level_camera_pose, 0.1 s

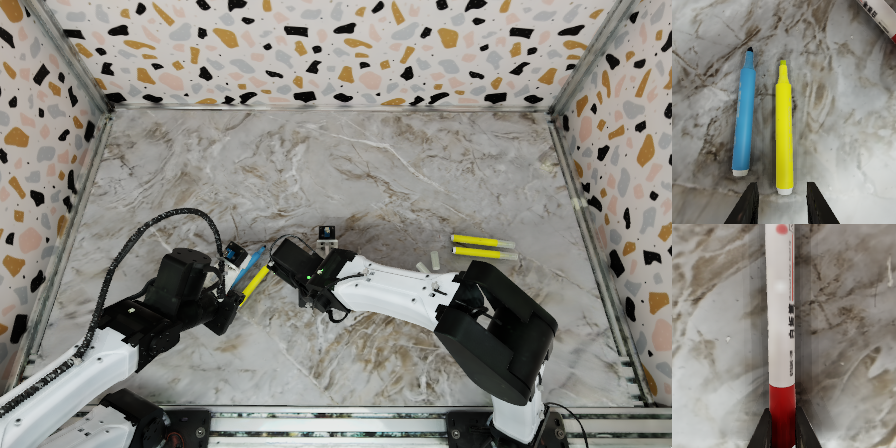R -13 801 287, -1 94 35, 100 0 1, 15. L -189 761 260, 32 82 48, 83 0 -56, 30. Camera 819, 0 88 47, 100 0 0
R497700322499594535600500501015 L453690315532582548583500444030

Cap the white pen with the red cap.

R496700322499594535600501501035 L453690315532582547583500444032
